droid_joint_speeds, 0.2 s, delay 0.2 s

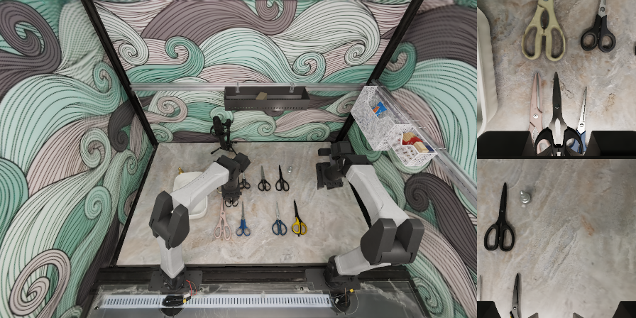R joints -2 88 80 -59 -1 -2, 317 -312 156, 40 0 -92, 1 -100 0, 41. L joints -37 106 94 -69 -8 -41, 276 89 119, 20 2 -98, 8 -100 -1, 14. Camera -124 62 878, 65 -1 -76, -1 -100 0

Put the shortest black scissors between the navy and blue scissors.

[0.00, 0.00, 0.00, 0.00, 0.00, 0.00, 0.46, -0.37, 0.19, 0.03, 0.14, -0.06, -0.24, 1.00]
